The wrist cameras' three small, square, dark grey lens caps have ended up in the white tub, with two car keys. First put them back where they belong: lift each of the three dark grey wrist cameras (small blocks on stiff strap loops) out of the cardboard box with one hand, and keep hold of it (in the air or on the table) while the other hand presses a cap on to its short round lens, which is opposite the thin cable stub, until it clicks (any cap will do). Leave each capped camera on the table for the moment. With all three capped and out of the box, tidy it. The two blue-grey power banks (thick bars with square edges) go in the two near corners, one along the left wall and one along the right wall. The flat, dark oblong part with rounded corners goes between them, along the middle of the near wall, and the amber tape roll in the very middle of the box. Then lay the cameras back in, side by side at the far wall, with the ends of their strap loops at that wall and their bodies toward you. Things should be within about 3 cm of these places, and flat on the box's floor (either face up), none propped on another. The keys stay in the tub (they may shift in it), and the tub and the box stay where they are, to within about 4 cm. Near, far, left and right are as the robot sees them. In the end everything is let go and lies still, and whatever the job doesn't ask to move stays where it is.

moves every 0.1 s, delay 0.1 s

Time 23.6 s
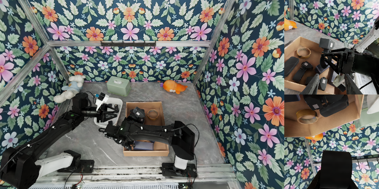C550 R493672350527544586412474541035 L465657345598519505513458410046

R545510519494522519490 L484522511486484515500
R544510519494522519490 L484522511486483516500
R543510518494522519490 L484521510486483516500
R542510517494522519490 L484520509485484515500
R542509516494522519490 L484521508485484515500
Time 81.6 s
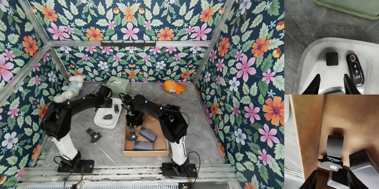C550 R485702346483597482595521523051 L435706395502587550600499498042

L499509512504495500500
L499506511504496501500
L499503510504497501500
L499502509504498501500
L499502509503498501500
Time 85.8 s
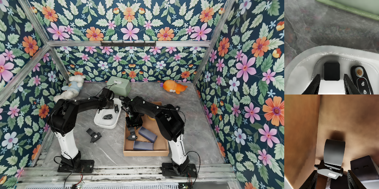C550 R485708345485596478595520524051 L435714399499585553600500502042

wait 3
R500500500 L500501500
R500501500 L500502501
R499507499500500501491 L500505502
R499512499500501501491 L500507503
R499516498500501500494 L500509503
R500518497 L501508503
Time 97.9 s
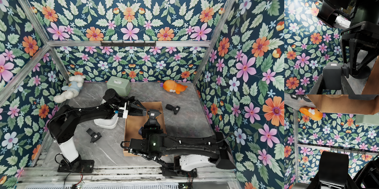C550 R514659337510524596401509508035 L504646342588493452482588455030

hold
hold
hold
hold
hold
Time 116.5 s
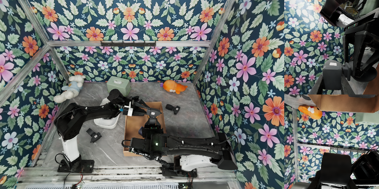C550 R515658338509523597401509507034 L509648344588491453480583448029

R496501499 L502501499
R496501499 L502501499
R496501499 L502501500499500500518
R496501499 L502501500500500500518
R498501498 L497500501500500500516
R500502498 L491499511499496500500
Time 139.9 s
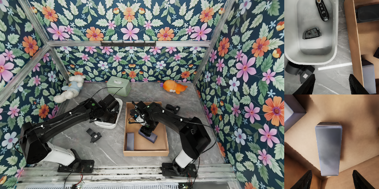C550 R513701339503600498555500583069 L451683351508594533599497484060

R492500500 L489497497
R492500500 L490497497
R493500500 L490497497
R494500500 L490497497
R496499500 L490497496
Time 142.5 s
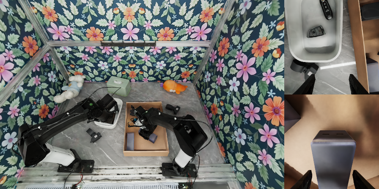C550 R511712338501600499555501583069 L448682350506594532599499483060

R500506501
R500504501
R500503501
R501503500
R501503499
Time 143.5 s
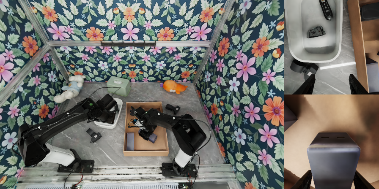C550 R510714338500600499555501583060 L449682350506594532599499483060

R500500500500500501460
R500499500499500501460
R500499500499500501460
R500499500499500501460
R499492499
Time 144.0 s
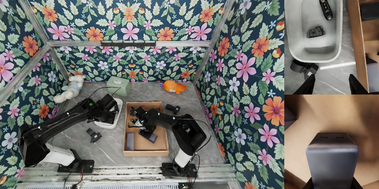C550 R511714339501600499555500583044 L449682350506594532599499483060

R499484499
R499467499
R499450499
R498453503
R499463504504500502490
R502478502503500501490
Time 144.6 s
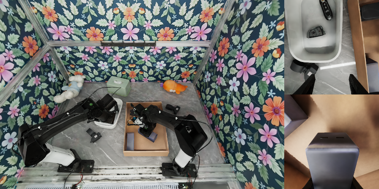C550 R510706338500600496555503583044 L449682350506594532599499483060

R503484501
R501485504503500500490
R499485505504500501490
R498486506504500502490
R499489506504500502490
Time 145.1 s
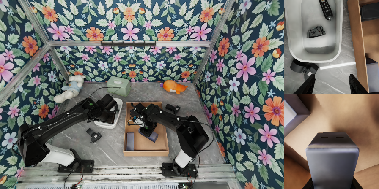C550 R511704337502600495555504583044 L449682350506594532599499483060

R500493505503500500490
R500498503
hold
R500502501
R500502501
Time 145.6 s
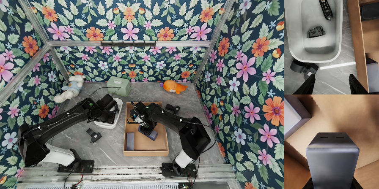C550 R510701338500600498555502583044 L449682350506594532599499483060

R500502501
R500502501
R499502500
R499502500
R499502500
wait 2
R500480500
R500457500
R505445496501506499490
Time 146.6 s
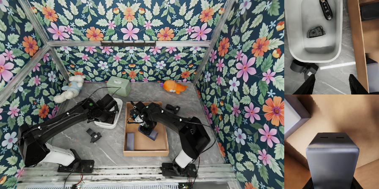C550 R510699339500600498555501583044 L449682350506594532599499483060

R512445488500512497490
R523464477499519494490
R528477471498523492490
R527488471498525492490
R525494474499527492490
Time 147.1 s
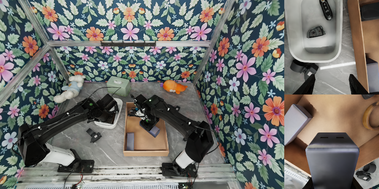C550 R513683337502600501568498573044 L449682350506594532599499483060

R525499475500527492490
R526501475500528492490
R526501475501528492490
R526500477502528492490
R526500478503528491490
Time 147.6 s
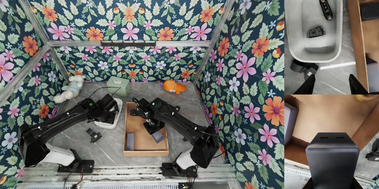C550 R519682330508600499588493547044 L449682350506594532599499483060

R527500479503527491490
R524501486503527490490
R522501493504527490490
R516516499504523491490
R513531503503519491490
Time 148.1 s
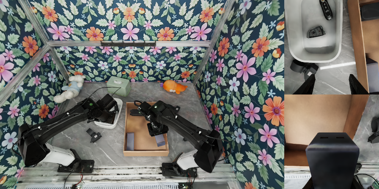C550 R524682327514599500598486517044 L449682350506594532599499483060

R511535503502514492490
R508539504502509494490
R506541504503506497490
R507541502502504497490
R507538501502502497490
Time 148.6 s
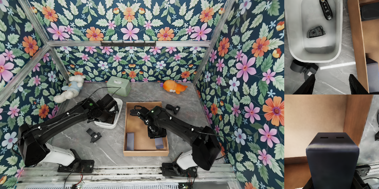C550 R526695327519598498598481505044 L449682350506594532599499483060

R506533501502502497490
R507528501502501498490
R508522500502501497490
R509518498501501497490
R510516497501501496490
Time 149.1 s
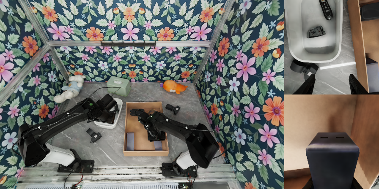C550 R526706327518598499598482504044 L449682350506594532599499483060

R511515496500501496490
R512515495500501495490
R512514495500501495490
R512514495499501495490
R512513495499501495490
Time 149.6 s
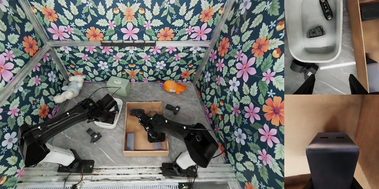C550 R526710327517599500598483503044 L449682350506594532599499483060

R512510495499501495490
R512507495500501495490
R512505495499501495490
R512505494499501495490
R513504494499501495490
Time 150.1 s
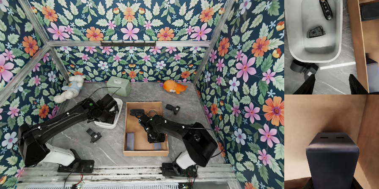C550 R525712327517599500599483503044 L449682350506594532599499483060

R513504494499501495490
R511503495499501495490
R508501497500501497490
R505500498
R505500498
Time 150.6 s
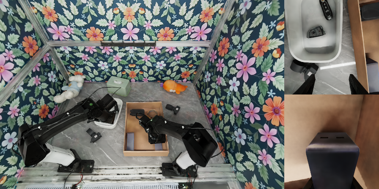C550 R527713326519598500598481503044 L449682350506594532599499483060

R505500498
R505500498
R505500498
R505500498
R504500498
R504500498
R503500498
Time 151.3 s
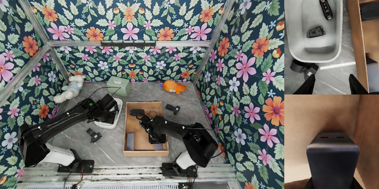C550 R528713326519598500598481501044 L449682350506594532599499483060

R503500498
R502500499
R502500498
R502500499
R502500499
R502500499
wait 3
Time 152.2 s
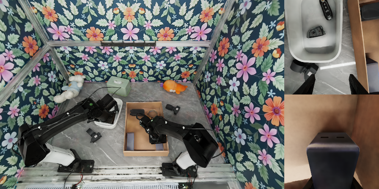C550 R529713326522598501598478503044 L449682350506594532599499483060

R497500499
R495501500
R494501501499501503490
R494501501
R494501501499501503514
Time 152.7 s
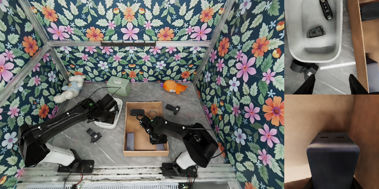C550 R530713325523597500597477503044 L449682350506594532599499483060

R494501501500501503513
R494501501500501503512
R491500503501500504500
R491500503501500504500
R492500504502500504500
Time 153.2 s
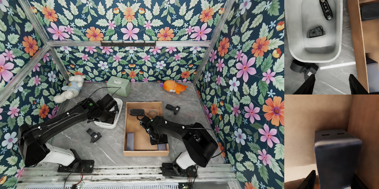C550 R531713325525597499597475503056 L449682350506594532599499483060

R492496504502501503500
R492493504502501503500
R490479504502501503500
R490467504502500503500
R488460518504496506494
R488458530505491509493
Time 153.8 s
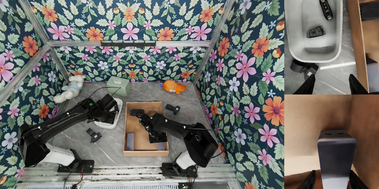C550 R528707326521598498598479502055 L449682350506594532599499483060

R490471538506487511492
R494484540507484510495
R496495529505484507500
R491498534508483508500
R486498542510482509500
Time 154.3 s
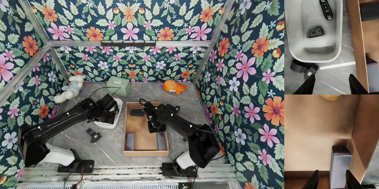C550 R524699339506600507599493512046 L449682350506594532599499483060

R487499539510484508500
R485498543513483508492
R484497545515482508492
R487496540513485506500
R486496544515485506500
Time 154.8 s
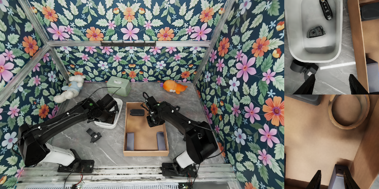C550 R520699352494598516596501528038 L449682350506594532599499483060

R485496544516485506500
R486497542515486506500
R488502536513488504500
R489505530511491503500
R491507525509493502500
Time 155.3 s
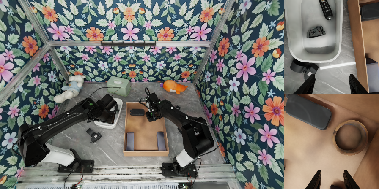C550 R516701364485595526591503541038 L449682350506594532599499483060

R493508520508495502500
R496508516507496501500
R497508513506497500500
R499510510504497500500
R499511510504498500500
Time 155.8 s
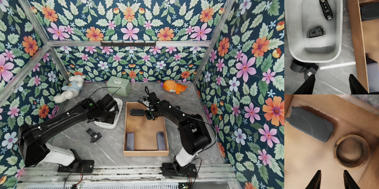C550 R513703370481593531589503546038 L449682350506594532599499483060

R500512509503498500500
R500510507503498499500
R501507505503498499500
R501505504503499499500
R502504503
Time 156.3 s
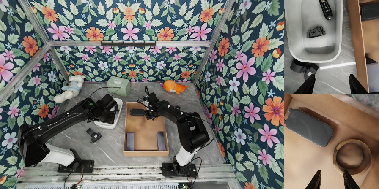C550 R513705372480592532588503547038 L449682350506594532599499483060

R502504502
R502504502
R502503501
R502501502
R501501502
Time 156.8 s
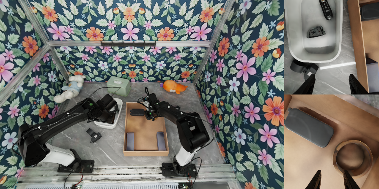C550 R513706372479592533588502548038 L449682350506594532599499483060

hold
hold
hold
hold
hold
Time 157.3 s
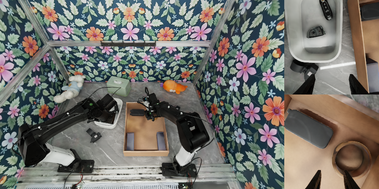C550 R513706372480592534588501548038 L449682350506594532599499483060

R500510501
R499517502
R499521503
R499513504
R497508506
R497506507
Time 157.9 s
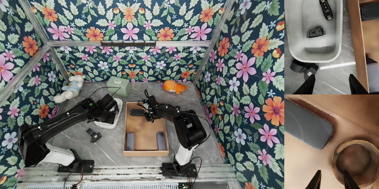C550 R513713372481593532588501548038 L449682350506594532599499483060

R497508506
R498509504
R498508504
R498507504
R498507504
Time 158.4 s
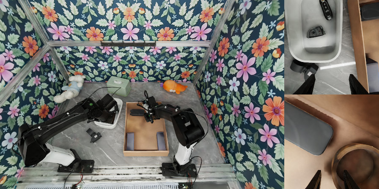C550 R512716374480592533588501548038 L449682350506594532599499483060

R499505503
R499502503
R499500502
R499499502
hold
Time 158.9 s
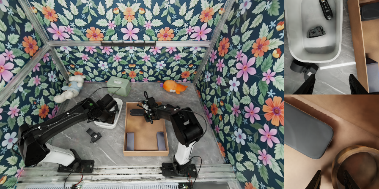C550 R512718374480592534588501548038 L449682350506594532599499483060

hold
R500500501500500500462
R500500501500500500462
R498500499499499501484
R498501497498499501491
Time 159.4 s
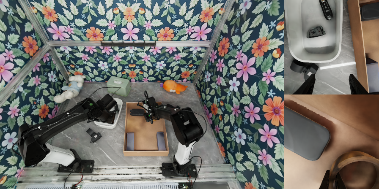C550 R513717375481592535588500547010 L449682350506594532599499483060

R498501497498499501492
R498501497498499501491
R499493496
R500486495
R502469492
R504451491
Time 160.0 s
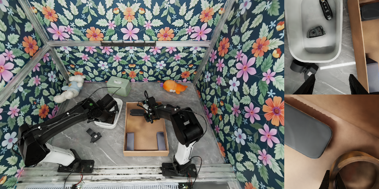C550 R513718374481593532588502548010 L449682350506594532599499483060

R503452497503500501492
R501462502505501501492
R501480502503501500492
R502490500
R501489503503501500492
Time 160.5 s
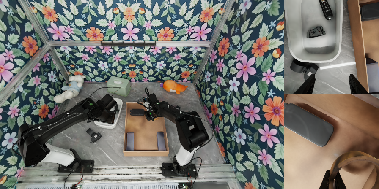C550 R513708371480593531587503549010 L449682350506594532599499483060

R501488505504501501492
R500488506505501501492
R499488506504501501492
R499490505504501501492
R500495504
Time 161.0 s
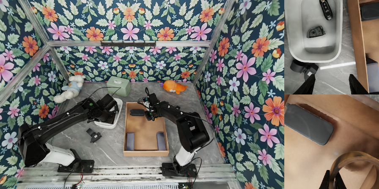C550 R513706371480593532587503549010 L449682350506594532599499483060

R501499502
hold
hold
hold
hold
hold
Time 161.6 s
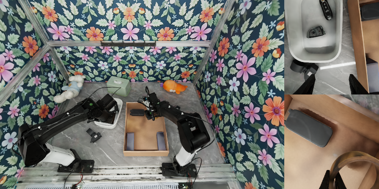C550 R513705372479592534587502548010 L449682350506594532599499483060

R500502499
R500502498
R501502498
R492504486498499500492
R484505474
R481505468
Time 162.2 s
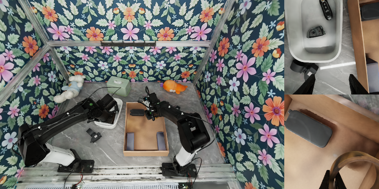C550 R513705371480592534588502548009 L449682350506594532599499483060

R475503464498499500492
R476502466498500501492
R479504469
R480506467497502500492
R481507468498502500492
